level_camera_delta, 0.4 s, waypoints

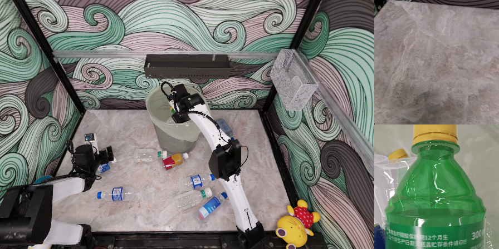R -14 706 644, -10 87 48, 77 -24 59, 59. L -405 769 507, -16 46 88, 99 1 17, 94. Camera 881, 1 76 65, 100 -1 0

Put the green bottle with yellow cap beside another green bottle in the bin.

R500497498500500499459 L500500500500500500501
